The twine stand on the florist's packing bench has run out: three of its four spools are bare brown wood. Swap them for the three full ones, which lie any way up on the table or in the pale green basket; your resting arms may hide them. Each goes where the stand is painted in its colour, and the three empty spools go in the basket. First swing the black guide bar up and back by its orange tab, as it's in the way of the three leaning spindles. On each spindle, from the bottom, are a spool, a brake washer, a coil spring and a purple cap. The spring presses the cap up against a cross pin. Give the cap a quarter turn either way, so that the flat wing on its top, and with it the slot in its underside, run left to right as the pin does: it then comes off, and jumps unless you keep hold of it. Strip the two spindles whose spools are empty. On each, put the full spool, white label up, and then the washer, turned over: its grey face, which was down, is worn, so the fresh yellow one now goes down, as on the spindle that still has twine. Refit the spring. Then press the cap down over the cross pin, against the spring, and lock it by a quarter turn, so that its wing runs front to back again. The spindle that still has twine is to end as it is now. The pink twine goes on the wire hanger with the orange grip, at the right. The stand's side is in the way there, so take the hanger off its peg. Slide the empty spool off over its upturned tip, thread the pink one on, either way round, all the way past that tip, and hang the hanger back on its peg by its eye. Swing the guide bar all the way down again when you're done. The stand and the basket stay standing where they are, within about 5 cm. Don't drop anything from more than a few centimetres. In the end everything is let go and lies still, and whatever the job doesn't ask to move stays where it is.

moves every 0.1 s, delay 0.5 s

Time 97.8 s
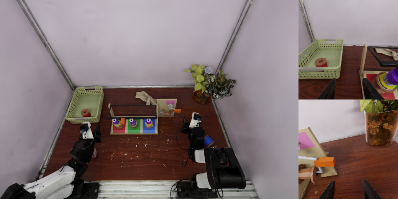C551 R557695369500522598598521495042 L421683351496509600600497504042

R497492504500500516500 L517495492497493501500
R496492504500500518500 L531491490498497500500
R497491504501500514500 L520494493498496501500
R498493503501500515500 L518494496499495500500
R498493503500500517500 L522494497499496500500
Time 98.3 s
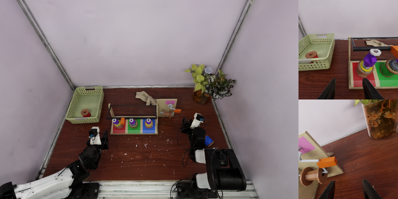C551 R556696369496524597592538494042 L432686343499517599600500501042

R497493503500500519500 L534490497499498500500
R497493503500500515500 L525493498
R496492503500500517500 L522495504499497500500
R496493503500500520500 L523495510499497500500
R497492503501500518500 L523496510
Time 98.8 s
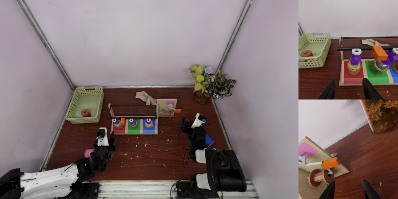C551 R555696369493525596585553493042 L443683341499519598600501501042

R497492503500500521500 L514499520
R496493503500500524500 L504502530
R495494503500500527500 L502504535
R494494503499500529500 L505502534
R494495502499499530500 L509496521501503498500
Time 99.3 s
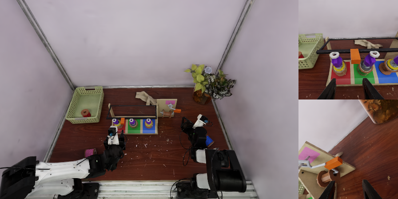C551 R554696369488526596572569490042 L457681342500521598600501499042

R494494501499499530500 L509494511502504498500
R494495501499499530500 L508493505501503498500
R493495500499499530500 L505495503
R493496501499500530500 L503497503
R493496501499500530500 L502497503
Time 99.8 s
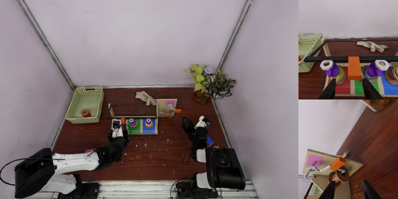C551 R553696369483525595552584487042 L458684351496523597600503504042

R491496505499500530500 L502498503
R489494508500499530500
R488494515501499524500
R488491520503499517500 L500502500
R489487523505499512500 L499502500
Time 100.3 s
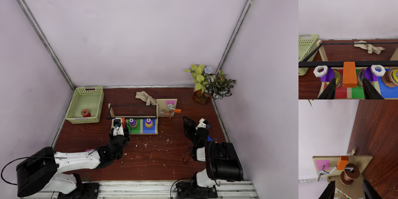C551 R551696369475521594516597483042 L460683354499522598600500501042

R493487519505500508500 L499502500
R495491515503500505500
R496493513503501503500
R497495514
R498498513
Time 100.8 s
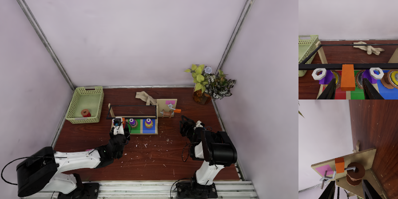C551 R548699373469517594487597478042 L460682354500521598600500500042

R498498513
R498498513
R499497510
R500497507
R501497505
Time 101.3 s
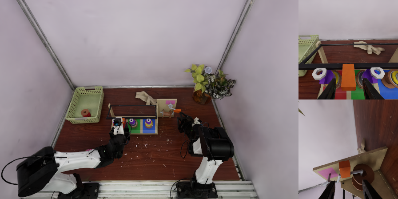C551 R545697378467514594482596480042 L460683354499522598600501501042

R501498505
R500498505
R500498505
R500498504
R501498502
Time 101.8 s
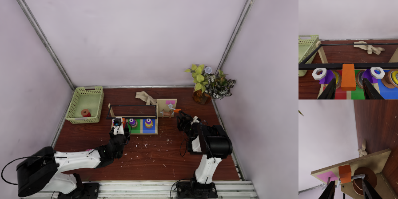C551 R545697380468513594482596480042 L460683354499522598600501501042

R501498501
hold
hold
hold
L499501502
L498501505
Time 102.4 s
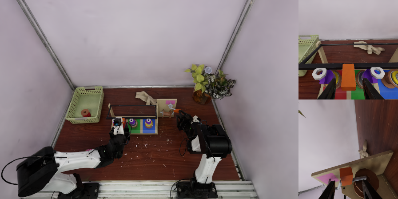C551 R545697381469512594481596481042 L460683354499522598600501501042

L498501507
L499500507
L501498505
L502497503
L502495501
L502496501
L502496501502501498495
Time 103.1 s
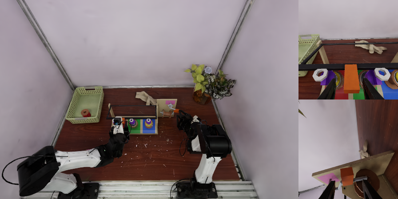C551 R545696381469512594481597482042 L459684356498523597600502501042

L502496501502501498495
L501497500502500499495
L500499500501500500495
L499501499500500500495
L499501499500500500495
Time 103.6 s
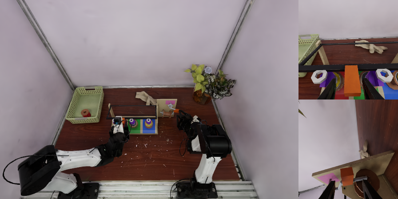C551 R545696381469512594481597482042 L459684357499523597600502501041

L499502499500500500495
L499502499500500500495
L499501499499500501495
L500501499499500501495
L500500500499500501495
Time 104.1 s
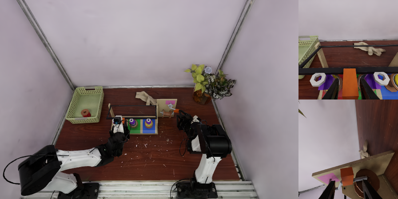C551 R545696381469512594481597482042 L459683357500521598600501500033

L500500500500500500495
L500500500500500500495
L499500500500499500495
L498500500500499500495
L498500500500499501495
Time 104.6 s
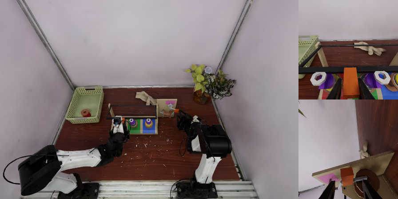C551 R545696381469512594481597482042 L459684357500521598600501500024

L498499500500499501495
L498490502499499501508
L498481505498499500500
L498471509496499500500
L498463512497499500500
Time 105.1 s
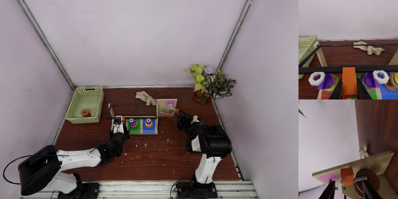C551 R545696381469512594481597482042 L460684357501521598600500499020

L498458517498499499500
L498459519498499498500
L499464521497500499500
L499466522496500499500
L499469525496500499500
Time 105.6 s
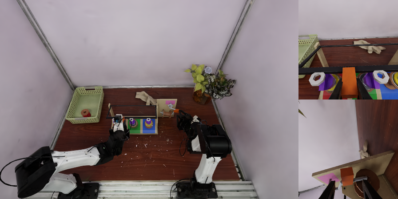C551 R545696381469512594481597482042 L460681357500526597600502499020

L499471527496500499500
L499475529497500499500
L499478530496500500500
L499482532496501500500
L499484533496501500500
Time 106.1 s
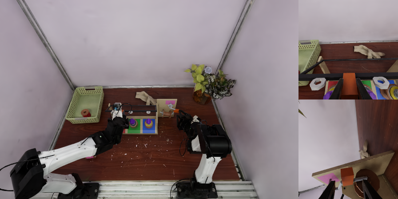C551 R545696381469512594481597482042 L460668364499531595600502500020

L499488534496501500500
L499491535496501501500
L499494536496501501500
L499497536495501500500
L499501537495501500500
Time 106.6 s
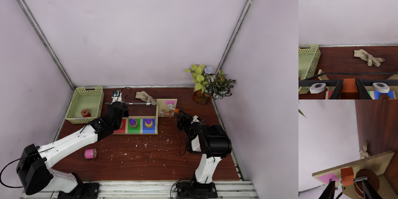C551 R545696381469512594481597482042 L460659375499536593600501501020

L499504537495501500500
L499507536495501500500
L499510534495501500500
L499510525496501500500
L499511522496501500500
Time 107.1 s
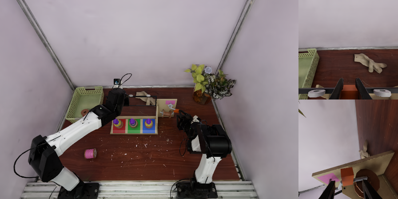C551 R545696381469512594481597482042 L460655388499541591600501501020

L499511519496501500500
L499511518497501500500
L499512517
L499512515497501500500
L499512515
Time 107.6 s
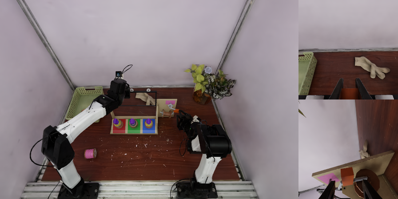C551 R545696381469512594481597482042 L460656400499545589600501501020

L499512514
L499512513
L499512513497500500500
L499513514497500500500
L499512512
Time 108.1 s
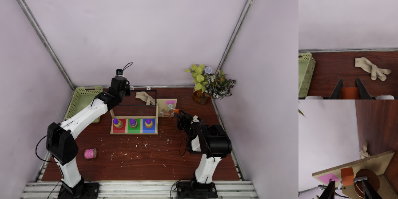C551 R545696381469512594481597482042 L460657404499547588600501500020

L499511509
L499509507
L499509507
L499509507
L499509506
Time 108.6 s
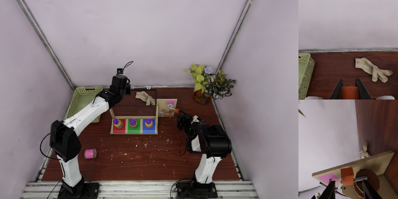C551 R545696381469512594481597482042 L460659408499549587600501501020

L499508505
L499507503
L499506502
L499506501
L499505500
L499504499
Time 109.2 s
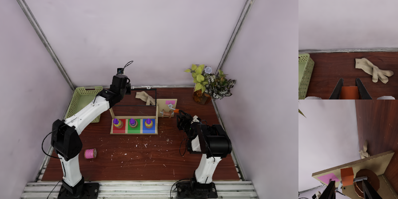C551 R545696381469512594481596481042 L460660409499549587600501500020

L499504499
L499504499
L499504499
L499504499
L499504498
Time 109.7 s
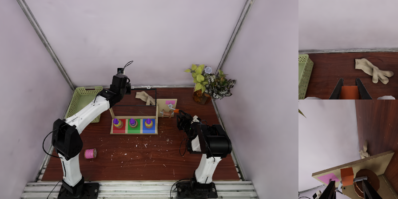C551 R545696381469512594481596481042 L460660410500549587600500500020

L499504499
L499504499
L499504499
L499504499
R497499504499501500500 L499504499499500501524
R494498508499503500500 L500504499499500501524
R493497511499503500500 L502498499501501500513
R495497512500503500500 L507494498
R499499512500504500500 L508489487
R500501512500503500500 L508483477
R500505508 L506478464502503499540
R501508504497502500500 L506473455502504499540
R501510501497502501500 L503474465503503499530
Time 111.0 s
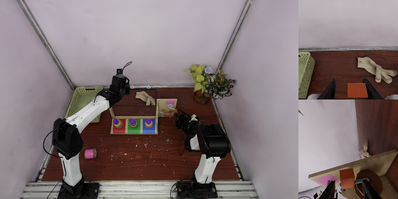C551 R542696384469513594482596481042 L458663410498551586600501502043

R501509500497502501500 L500475464505504498520
R501508500 L500476459506506498520
R501508500 L500473456509507497506
R500507500 L504458459514508493500
R500504500 L506449461518509491500
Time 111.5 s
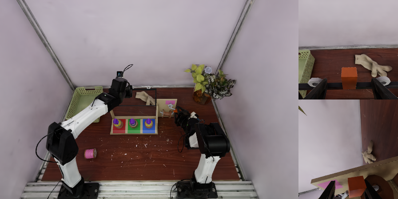C551 R542694387470511595482597483042 L460660402500550587600501499069

L508448463519509490500
R501500500500500500460 L509450462519510490500
R501500500500500500460 L509451462519510489500
R500500500500500500480 L508453462518510489500
R500499500501500500480 L508453461518510489500
